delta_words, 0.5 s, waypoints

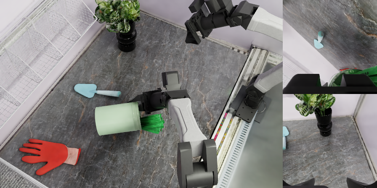R 215 864 792, -62 67 40, 55 1 83, 73. L -34 924 509, -67 67 31, 15 53 -84, 9. Camera 1094, 1 86 51, 100 -1 0

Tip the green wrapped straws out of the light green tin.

R tipaway 0 L left 5 down 40 near 9 tipnear 28 cw 5 tipright 2 close 9
